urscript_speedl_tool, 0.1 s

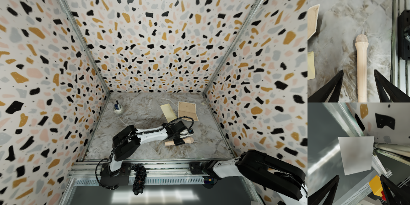R 574 702 -188, 27 96 -9, 77 -27 -57, 94. L 217 708 241, 56 82 10, 15 2 -99, 70. Camera 794, 1 77 64, 100 -1 0

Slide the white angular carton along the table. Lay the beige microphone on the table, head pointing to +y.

speedl(in_tool([0.000, 0.000, 0.000, 0.00, 0.00, 0.00]), a=5) # right
rq_move(0) # right
speedl(in_tool([0.000, 0.000, 0.000, 0.03, -0.02, -0.03]), a=5) # left
rq_move(64) # left
